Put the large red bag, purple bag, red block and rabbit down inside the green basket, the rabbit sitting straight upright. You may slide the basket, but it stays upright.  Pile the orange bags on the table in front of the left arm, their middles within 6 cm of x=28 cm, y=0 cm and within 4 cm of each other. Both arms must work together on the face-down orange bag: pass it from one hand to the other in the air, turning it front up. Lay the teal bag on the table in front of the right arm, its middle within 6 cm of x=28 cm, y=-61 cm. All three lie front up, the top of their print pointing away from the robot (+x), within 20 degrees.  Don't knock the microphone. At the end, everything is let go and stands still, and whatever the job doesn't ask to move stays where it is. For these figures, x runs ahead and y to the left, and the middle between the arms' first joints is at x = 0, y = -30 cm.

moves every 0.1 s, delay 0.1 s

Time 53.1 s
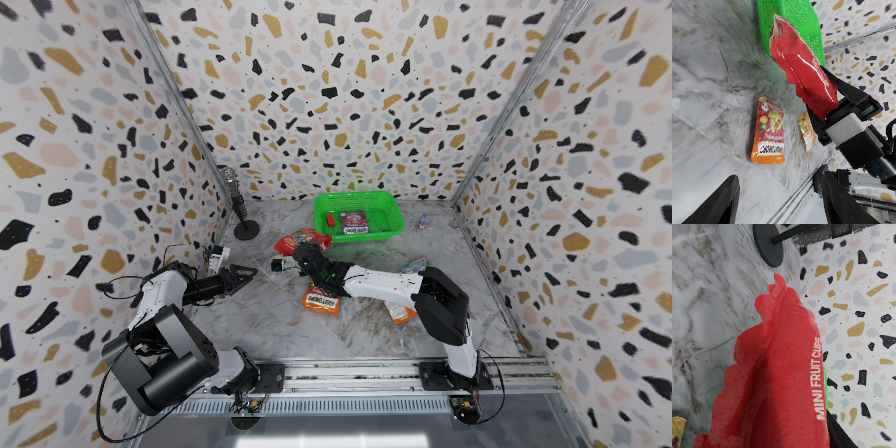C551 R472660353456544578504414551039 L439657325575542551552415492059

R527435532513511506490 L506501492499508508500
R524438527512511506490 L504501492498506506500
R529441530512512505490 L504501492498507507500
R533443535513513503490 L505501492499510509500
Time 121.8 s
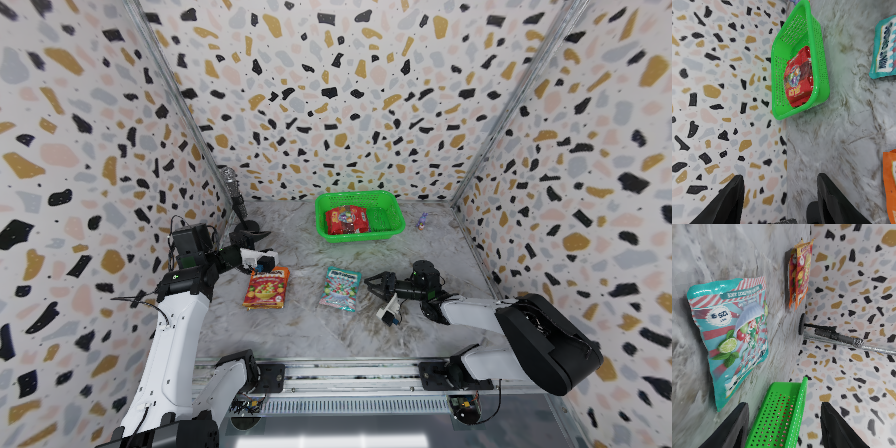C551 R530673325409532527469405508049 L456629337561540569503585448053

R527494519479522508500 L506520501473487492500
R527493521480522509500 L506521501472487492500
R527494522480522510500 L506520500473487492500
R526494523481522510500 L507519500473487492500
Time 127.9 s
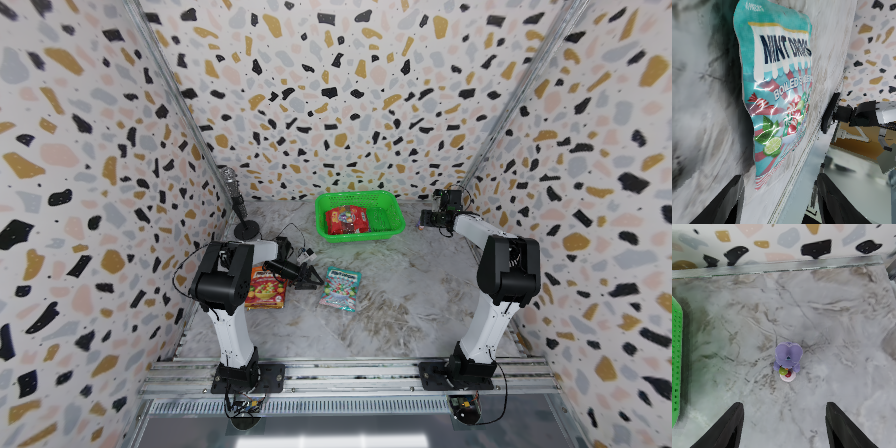C551 R605675402506574567600500491056 L489688329583550477550414492053

R502528521 L507517504504501500500
R501526519 L508513505504501500500
R501520518500499500495 L513509504504500500500
R501515518501499500495 L517506502503500500500
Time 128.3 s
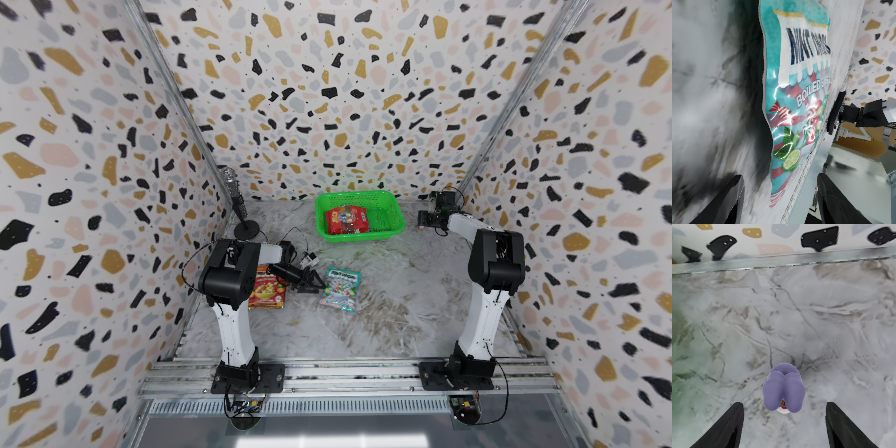C551 R606685409506575566600500491054 L492693329584549476549413491053

R500509512501499500495 L520506500503500501500
R499505506 L519506501504500502500
R499502501 L513506503505499504500
L508503504505499505495
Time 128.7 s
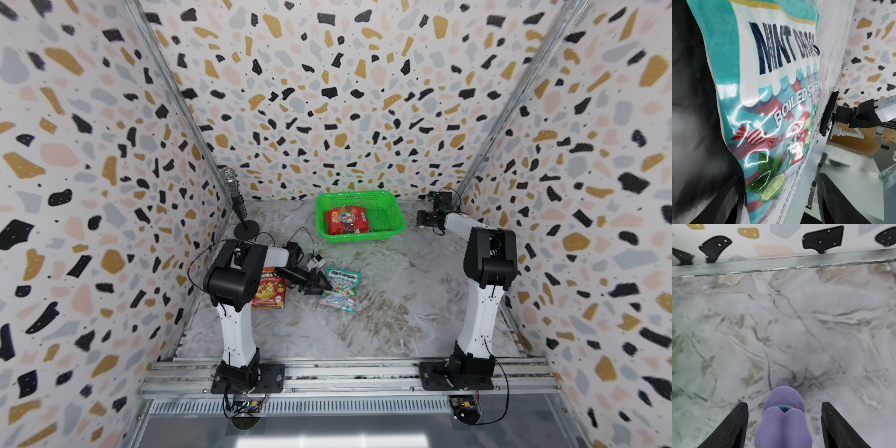C551 R606687412506574566600501491050 L498693327585546474545411493053

L505500505505499505495
L503499506505499505490
L502495506506499504490
L501490506507499503490
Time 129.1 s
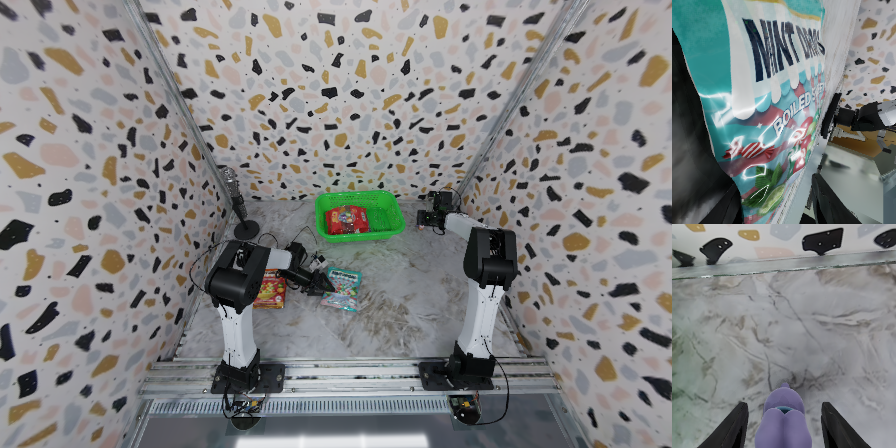C551 R606687412506574567600501491050 L500694326584548474549413494040

L502486508507499501490
L503483508507500500490
L502486508507500500490
R500501500499500500495 L502488507506500500490
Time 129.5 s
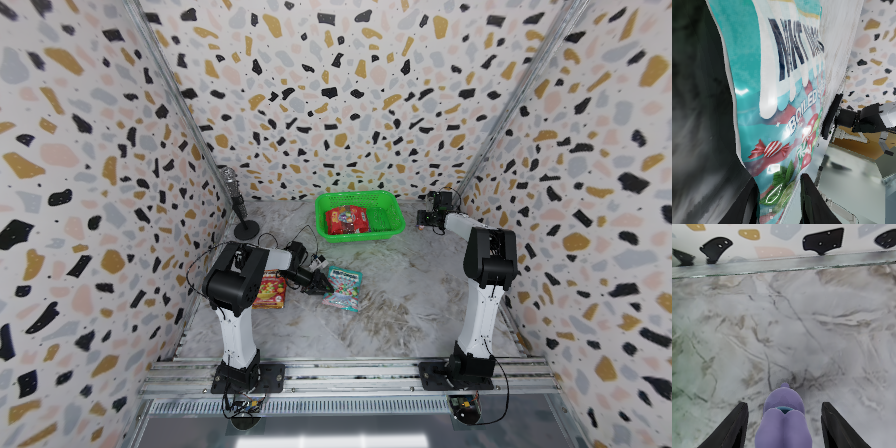C551 R606687412506574567600500491050 L500693326583549475549413494026

R500500500499500500495 L502489508506500500490
R499500499499500500490 L502489508507500500490
R499501498499500500490 L502489508507500500491
R499502497499500500490 L501489508507500500491
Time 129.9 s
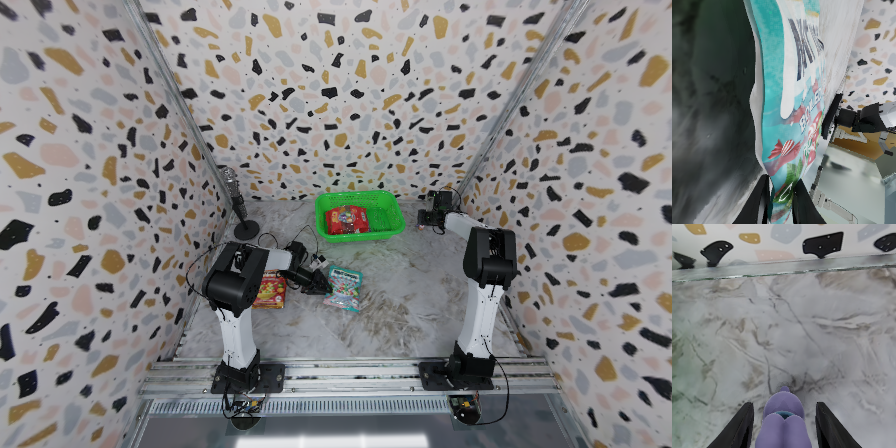C551 R606687413506574567600500491037 L500692326583550475550414494016

R499502497499500500490 L501491508506500500492
R499503497499500500490 L501495507504500499493
R499502497499500500490 L501497506503500499495
R499503497499500500490 L501498504502500499495
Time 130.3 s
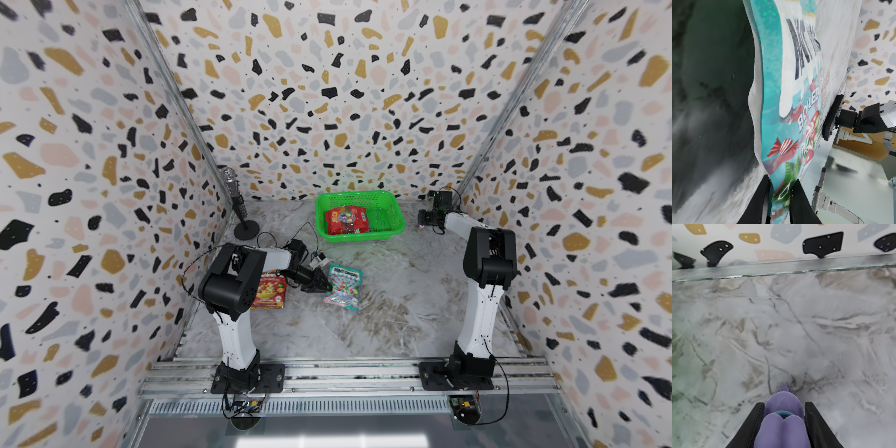C551 R606687413506574567600500491026 L500691327583551477550414491014

R500502497499500500495 L501498503502500499505
R500502497499500500495 L500499502
R499502497499500500495 L500499502
R499502497499500500505
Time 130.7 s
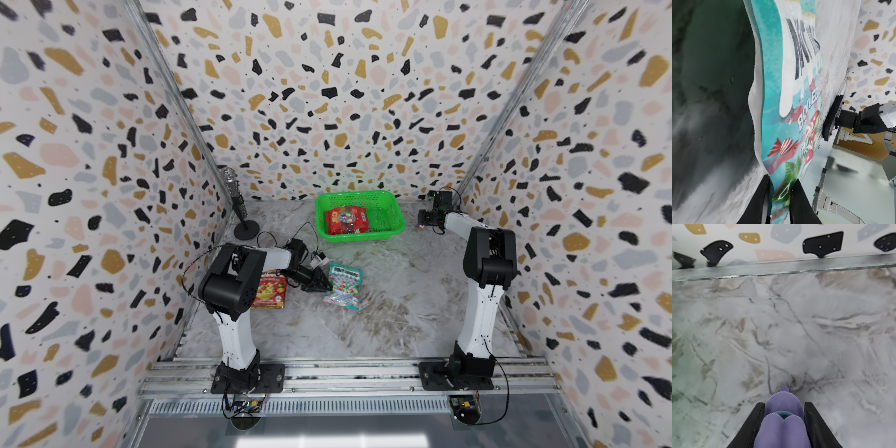C551 R606687413506574567600500491026 L500690327583551477550414490014

R499502497
R499502497
R499502497
R499502497
R499502498
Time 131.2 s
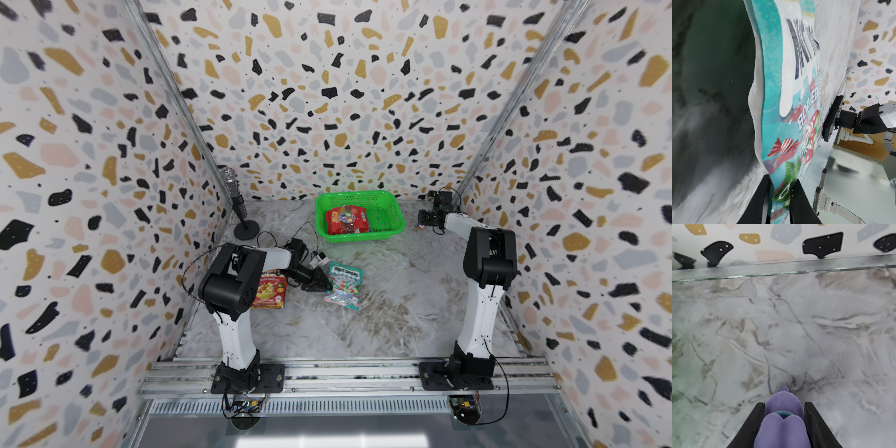C551 R606687413506574567600500491026 L500690327583551477550414490014

R499502498
R500502498
R500502498
R500502498
R500502498
R500502498
hold
R500490499 L501490499499499499500
R500479499 L501480499499498498500
R498465499499499500500 L512477499499497497500
R496451502 L524478499498496497500
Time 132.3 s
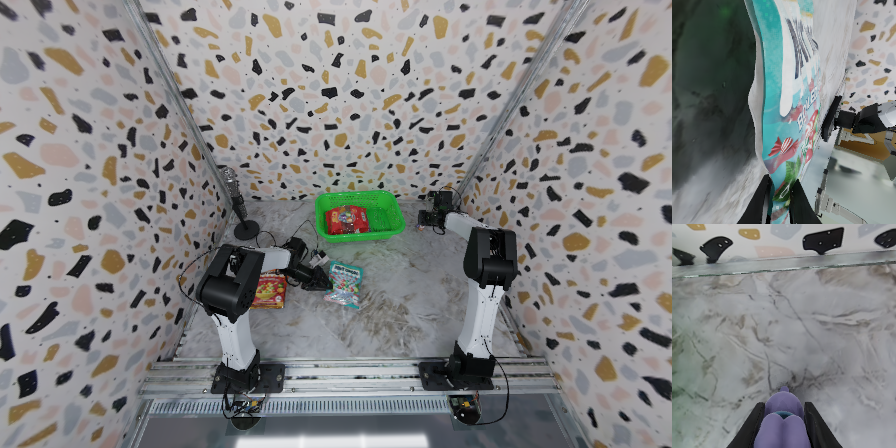C551 R606687411506576565600500491026 L500687328583551479549414488014

R496441506504498500500 L530485496496495497500
R492428511508498499500 L536494495495495497500
R487420514511498499500 L538499497494493497500
R487431515512498499500 L527501501495494497500
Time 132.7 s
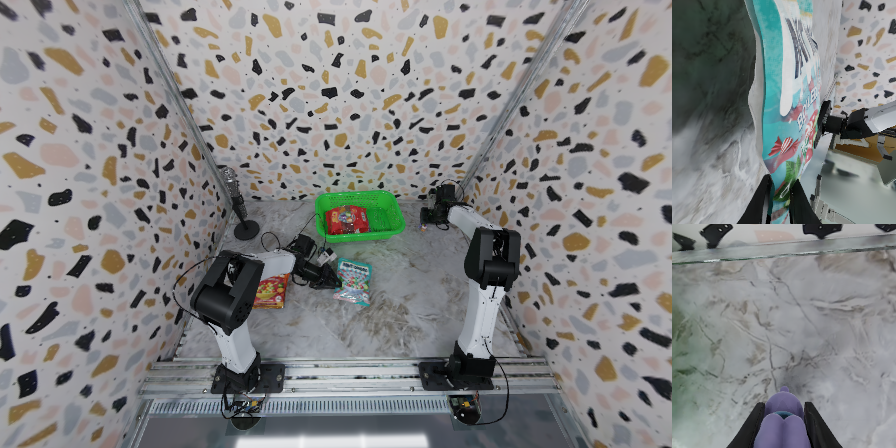C551 R606681408505581558600500491026 L510682327585549480547413489014

R484432514512498499500 L529501503497493497500
R489446512510499500500 L520503505498494499500
R484442513510500500500 L528505504498494499500
R478438514511500500500 L536506503499494499500
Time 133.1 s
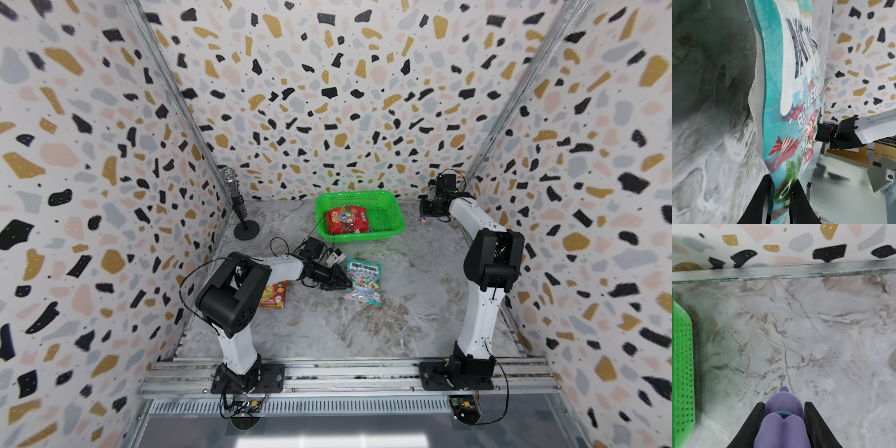C551 R601670409503581558600500494026 L519680326588545482544411492014

R472435514512500500500 L542508503498493499500
R464441513511500500500 L544511505498491499500
R462450511510501501500 L545512508498490499500
R462456510509502501500 L545509512499489498500
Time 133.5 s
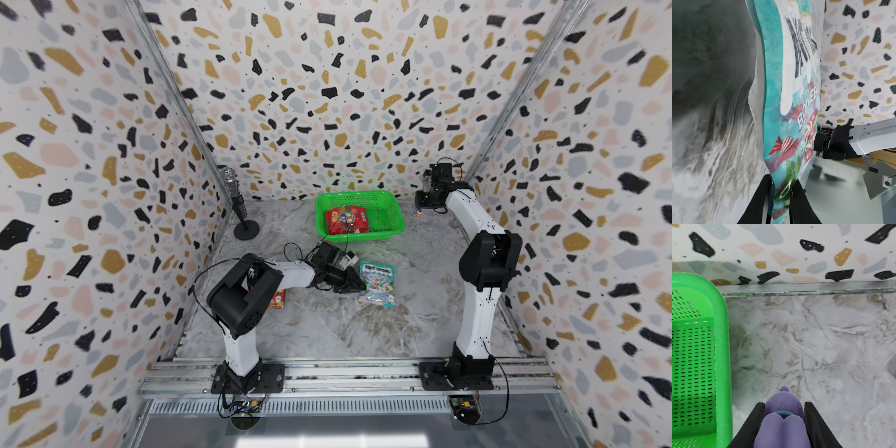C551 R590657410502579561600499497026 L532681323589543482543410494014

R460465511508502501500 L547505514500489497500
R459473512508503501500 L548502516501489497500
R458482512507503501500 L548501515502489496500
R471489512506503501500 L534502515501490497500
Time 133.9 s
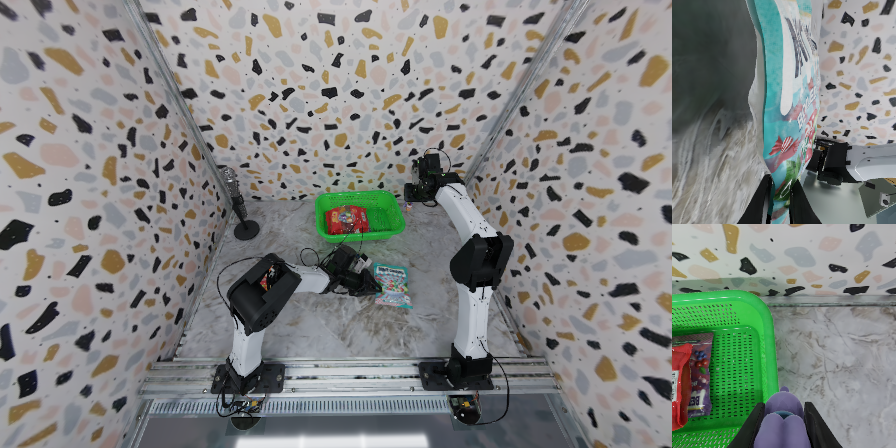C551 R576650409501578562600499499026 L547681323590541486541409497014

R472494513506503501500 L534504514501490497500
R471495514507504502500 L537505513501490498500
R466495515508504502500 L545505513501490497500
R466505516509503502500 L548505510501490496500
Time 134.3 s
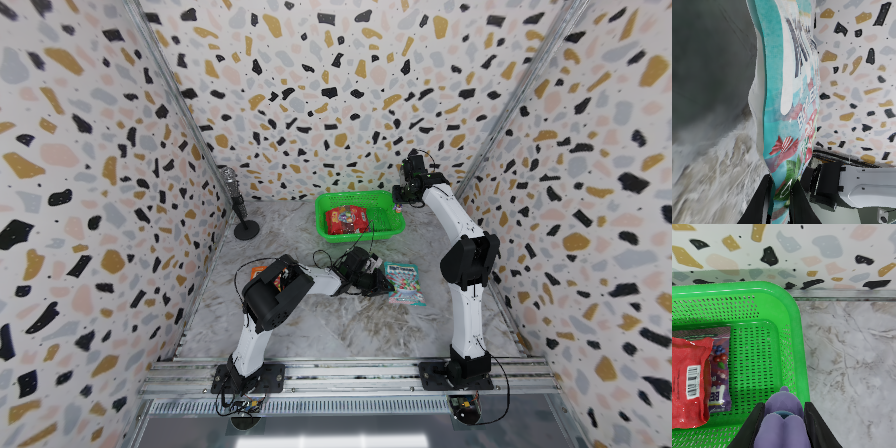C551 R567654409502580560600498499026 L558681324591539489539408499014

R468514517509502502500 L547506510501489496500
R477519519510503503500 L542507512501489496500
R486522523511504503500 L533511514501489497500
R491522528513504504500 L525515514501490497500
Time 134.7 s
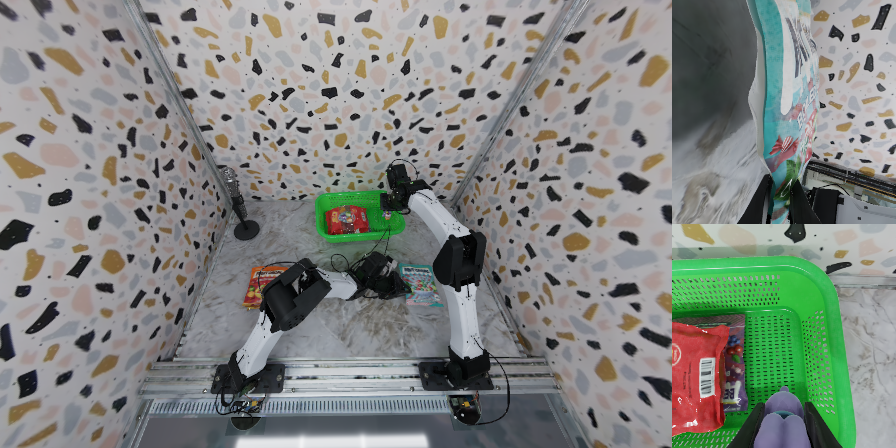C551 R559665407502582557600497501026 L571682322593537492537407500014

R493516530514503504500 L518517513501491498500
R493518531514503504500 L513520512501493498500
R493521532514503504500 L509522511502494498500
R494522530513503504500 L508520510502494497500
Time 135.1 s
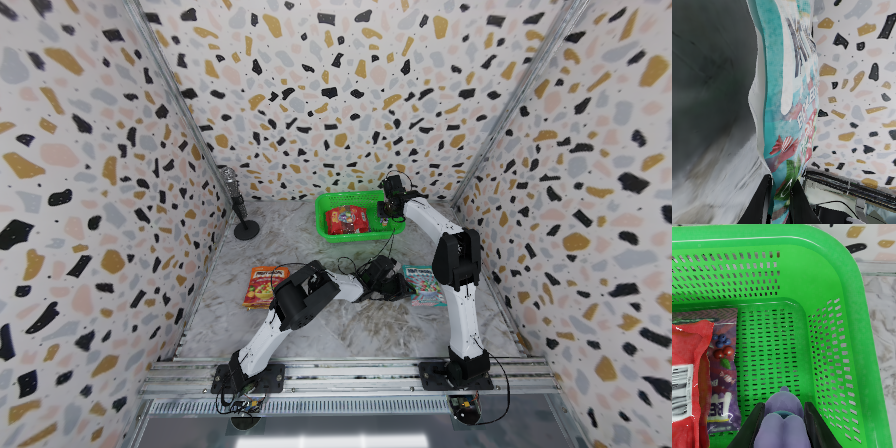C551 R559676409503581558600497500026 L574687323592538494538407502014

R495519528512502503500 L506524510502494497500
R495513526512502503500 L506527509503495497500
R495506525513502503500 L505521509503495497500
R496504524513502503500 L505514508503495497500
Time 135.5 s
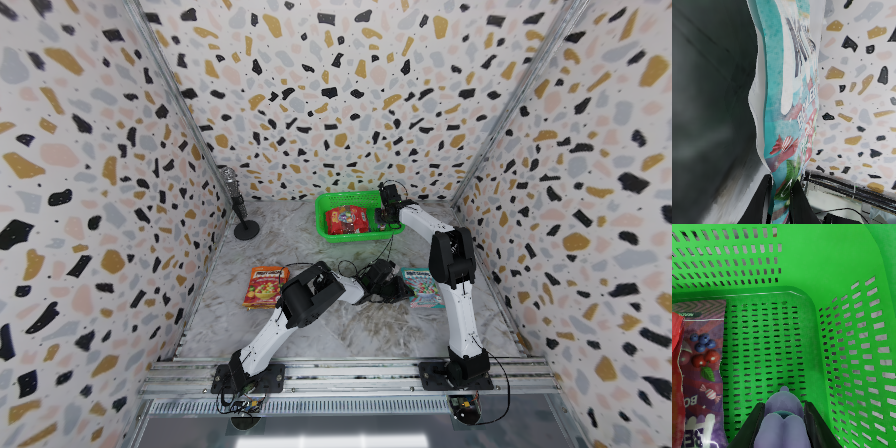C551 R558685410503581558600497500026 L574693324593537495538407503014

R496501521511502503500 L504506508503495497514
R497501517509502503500 L504506507502495498500
R497501514507502502500 L504507507502496499496
R497501514506502502500 L503509507501495499490
